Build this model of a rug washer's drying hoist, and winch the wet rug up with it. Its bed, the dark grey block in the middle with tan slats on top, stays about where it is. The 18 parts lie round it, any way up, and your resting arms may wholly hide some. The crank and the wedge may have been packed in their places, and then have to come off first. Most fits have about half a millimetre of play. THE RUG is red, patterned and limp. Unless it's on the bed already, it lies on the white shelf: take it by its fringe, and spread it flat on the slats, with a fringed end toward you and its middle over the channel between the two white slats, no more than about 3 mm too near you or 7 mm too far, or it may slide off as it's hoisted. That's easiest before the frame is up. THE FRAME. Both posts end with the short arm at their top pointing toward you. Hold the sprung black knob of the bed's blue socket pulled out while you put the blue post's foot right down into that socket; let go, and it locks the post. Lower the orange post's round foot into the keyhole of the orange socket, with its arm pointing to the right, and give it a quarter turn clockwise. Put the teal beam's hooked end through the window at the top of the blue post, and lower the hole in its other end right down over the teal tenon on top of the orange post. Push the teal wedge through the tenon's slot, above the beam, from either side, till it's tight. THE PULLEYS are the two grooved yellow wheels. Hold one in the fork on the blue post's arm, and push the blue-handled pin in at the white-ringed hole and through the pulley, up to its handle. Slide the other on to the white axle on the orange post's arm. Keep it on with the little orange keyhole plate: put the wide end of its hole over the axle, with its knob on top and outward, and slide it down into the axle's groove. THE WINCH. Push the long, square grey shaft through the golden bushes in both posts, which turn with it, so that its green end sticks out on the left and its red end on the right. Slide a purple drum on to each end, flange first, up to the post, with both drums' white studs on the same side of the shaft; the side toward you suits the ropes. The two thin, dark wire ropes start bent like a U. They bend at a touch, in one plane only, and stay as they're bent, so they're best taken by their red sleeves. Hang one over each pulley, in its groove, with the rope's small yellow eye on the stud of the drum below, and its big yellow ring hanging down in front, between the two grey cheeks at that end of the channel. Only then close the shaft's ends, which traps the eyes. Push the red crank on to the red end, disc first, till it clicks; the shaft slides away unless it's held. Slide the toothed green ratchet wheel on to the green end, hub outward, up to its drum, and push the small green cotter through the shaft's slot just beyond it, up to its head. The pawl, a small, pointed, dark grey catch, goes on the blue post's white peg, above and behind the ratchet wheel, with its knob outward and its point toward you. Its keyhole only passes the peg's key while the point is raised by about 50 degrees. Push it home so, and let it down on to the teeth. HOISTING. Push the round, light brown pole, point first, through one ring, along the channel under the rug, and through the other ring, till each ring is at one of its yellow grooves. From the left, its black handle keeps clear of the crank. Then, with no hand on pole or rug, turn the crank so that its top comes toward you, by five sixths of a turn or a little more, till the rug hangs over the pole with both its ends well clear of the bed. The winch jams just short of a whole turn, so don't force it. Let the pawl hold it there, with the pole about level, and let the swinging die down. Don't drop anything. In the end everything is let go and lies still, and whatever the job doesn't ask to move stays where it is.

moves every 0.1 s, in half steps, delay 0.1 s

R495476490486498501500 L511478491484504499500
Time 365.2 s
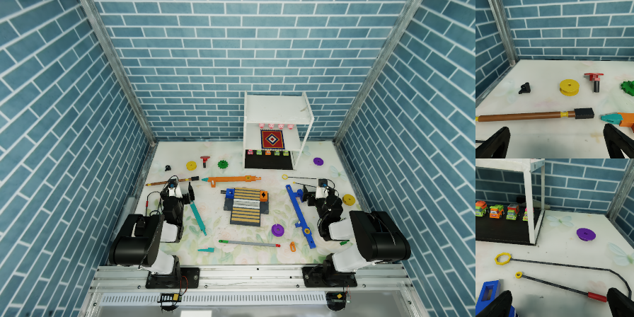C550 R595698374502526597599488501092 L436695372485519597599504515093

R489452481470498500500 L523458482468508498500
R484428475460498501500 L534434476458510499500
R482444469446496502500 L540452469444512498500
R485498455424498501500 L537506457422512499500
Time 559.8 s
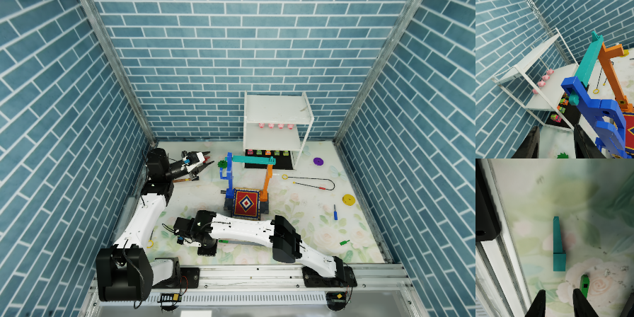C550 R478707305501600500504500600028 L479642368586507551539554426035

R500538502
R496526502
R496522502
R496518502
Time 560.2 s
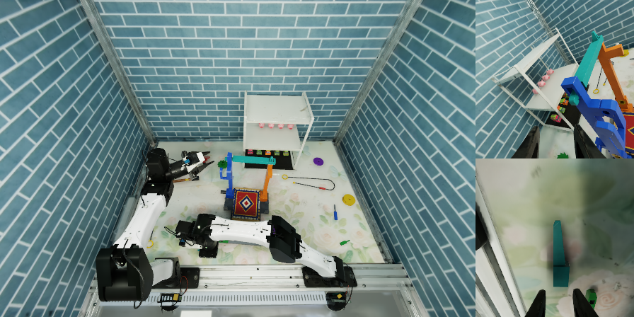C550 R478713305502600500504500600028 L479642368586507551539554426035

R498518502
R500520502
R502522500
R504520500
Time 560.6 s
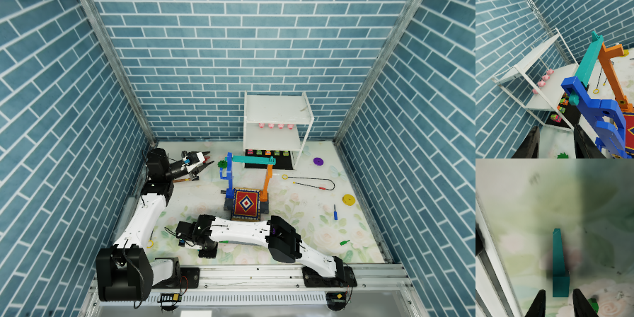C550 R477715306501600500504500600028 L479642368586507551539554426035

R504514500
R504510500
R506510500
R508510499
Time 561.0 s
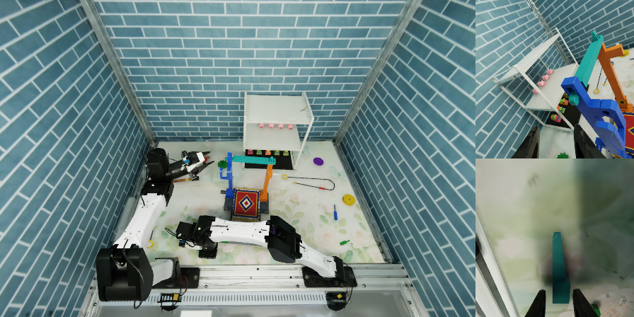C550 R477716306500600500504500600028 L479642368586507551539554426035

R508508499
R506506500
hold
hold
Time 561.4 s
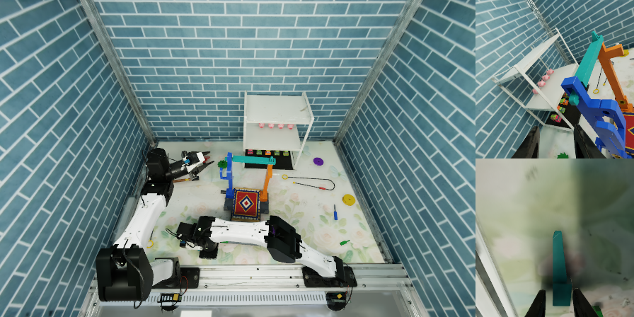C550 R478717305501600500504500600028 L479642368586507551539554426035

hold
R502500502500502500472
R500500502500502500472
R500500502500502500486
R500500500500502500486
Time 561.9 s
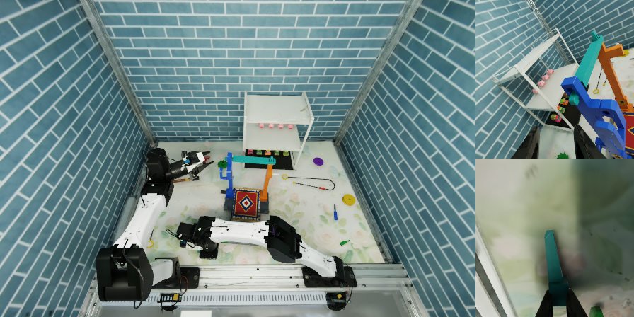C550 R478717305501600500504500600015 L479642368586507551539554426035

R500500502500502500486
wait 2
R500486500
R500472500
R502446500
R500422502
R500432500
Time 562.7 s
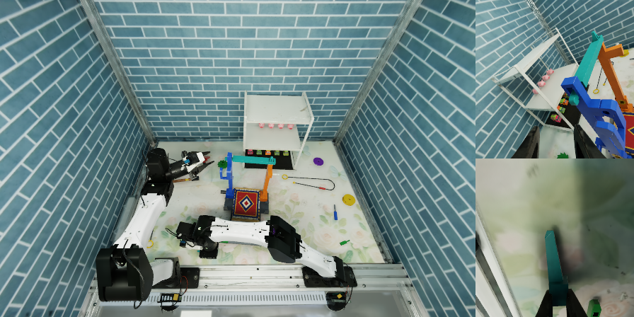C550 R478714305501600500504500600015 L479642368586507551539554426035

R504456500
R512482497
R510486499
R504486500
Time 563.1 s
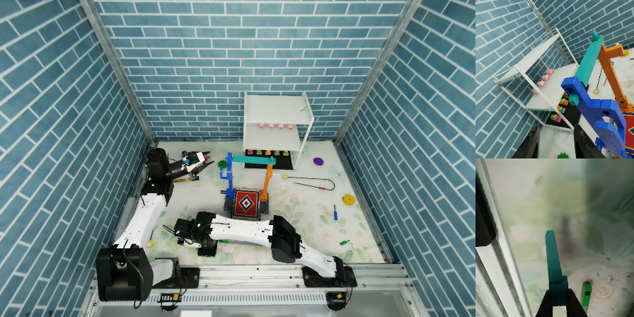C550 R478709306501600500504500600015 L479642368586507551539554426035

R502486500
R498486500
R496488500
R498492500
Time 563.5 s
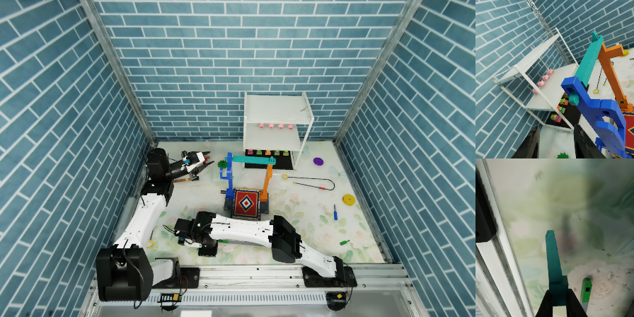C550 R478708305502600500504500600015 L479642368586507551539554426035

hold
hold
hold
R519472521511492511490
R539444541521484521490
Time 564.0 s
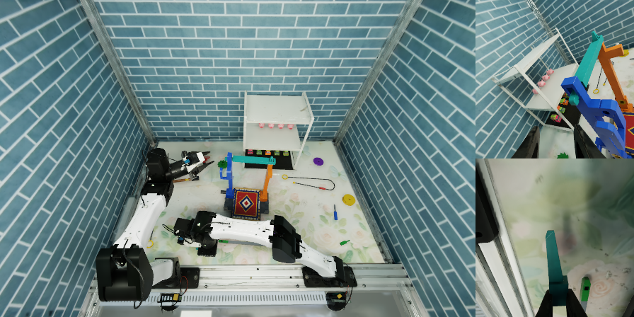C550 R478708305501600500505500600015 L479642368586507551539554426035

R548416561530476532490
R529398576535472544490
R519404581539468545490
R521418577541466541490
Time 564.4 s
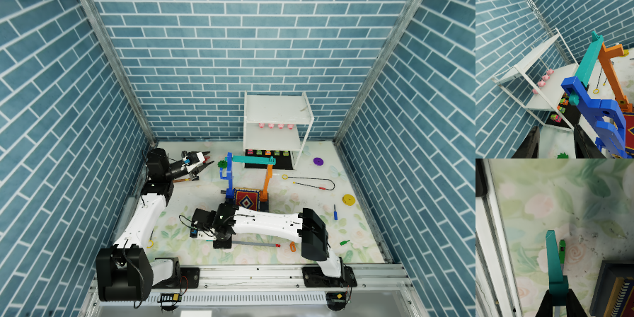C550 R490694313489599511497489599015 L479642368586507551539554426035

R525428574541466537490
R525424574541466537490
R521416575541466537490
R521410575543464539490
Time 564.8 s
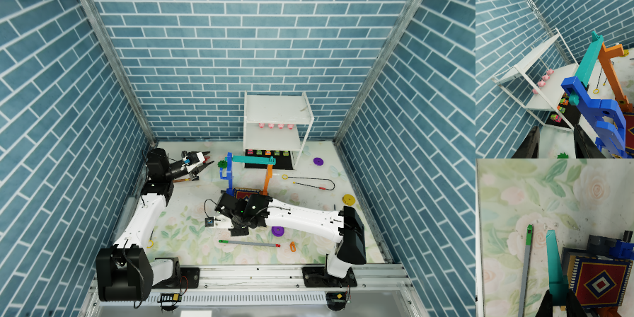C550 R499682324470592524488472595015 L479642368586507551539554426035

R521410571543464537490
R523412569543462537490
R520412565541460537490
R520410561541460537490
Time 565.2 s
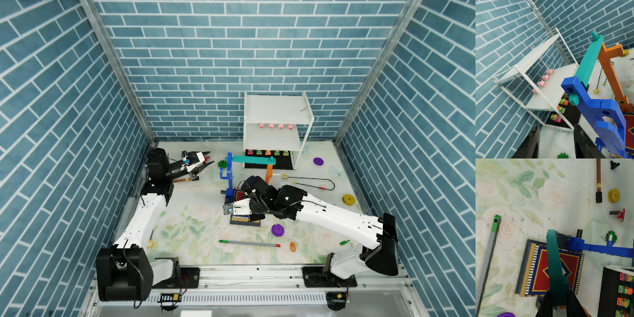C550 R508668336452580536484452586015 L479642368586507551539554426035

R518408559541458539490
R516406555541456539490
R518404555541456539490
R515402551543454539490
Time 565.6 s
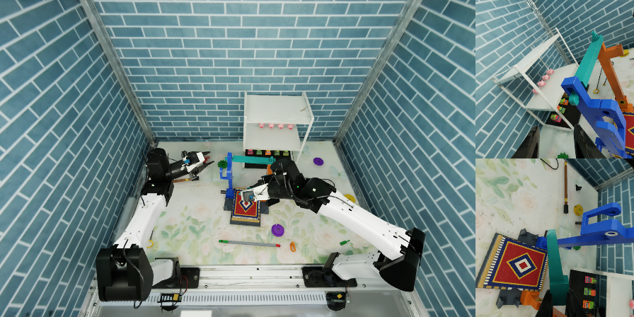C550 R517654347435564541484435575015 L479642368586507551539554426035

R517402547543454539490
R519400545545452539490
R521396545545452539490
R521388545549452541490
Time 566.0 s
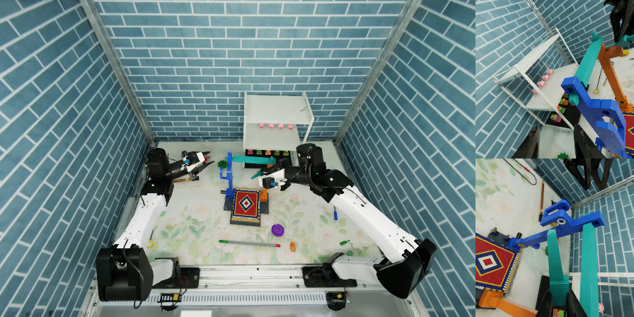C550 R526642358421546541487422562015 L479642368586507551539554426035

R515394549551454539490
R513410551550454535490
R502436534540462525490
R505454542544464523490
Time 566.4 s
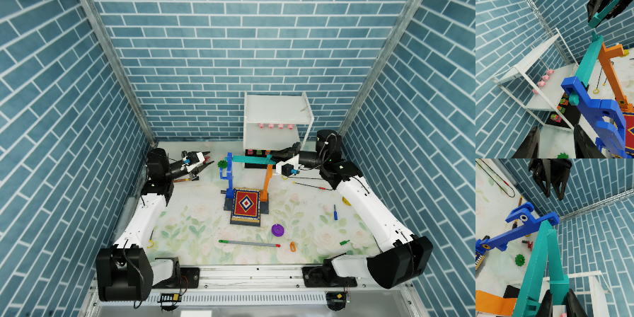C550 R532630367410525535493411545015 L479642368586507551539554426035

R507466552548466523490
R505474546541472517490
R504496554541476513490
R497504548545478511490
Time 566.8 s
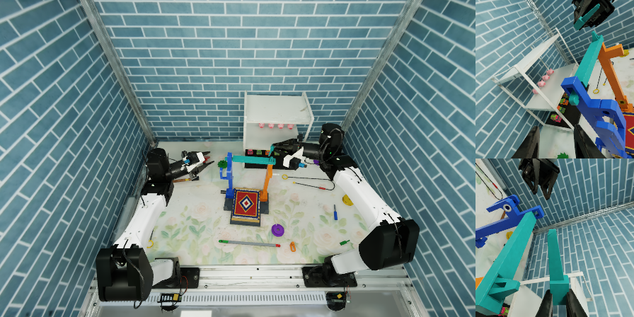C550 R535628375405512528497405532015 L479642368586507551539554426035

R498510554545480509490
R499514548539484507490
R498518534534484506490
R497516522532484504490
